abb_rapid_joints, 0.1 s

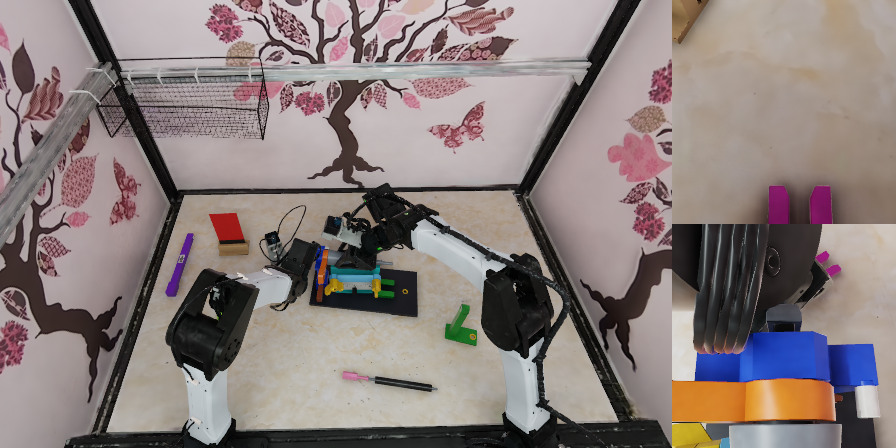R joints 31 120 102 -41 -32 -40, 390 40 142, 9 68 -73, 99 -15 -1, 33. L joints -25 111 60 -7 -33 -40, 429 207 28, 63 31 -71, 42 -91 -2, 49. Camera -126 64 894, 64 -1 -77, -3 -100 0
T_ROB_R: MoveAbsJ [31.5,119.8,101.8,-41.1,-32.2,-40.4], vmax, fine, tool0;
T_ROB_R: g_MoveTo 33.4;
T_ROB_L: MoveAbsJ [-25.3,111.2,60.3,-7.3,-32.7,-39.6], vmax, fine, tool0;
T_ROB_L: g_MoveTo 49.3;

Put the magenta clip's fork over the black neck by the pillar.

T_ROB_R: g_MoveTo 0.0;
T_ROB_L: MoveAbsJ [-24.8,112.3,60.4,-4.7,-31.4,-39.2], vmax, fine, tool0;
T_ROB_L: g_MoveTo 50.0;
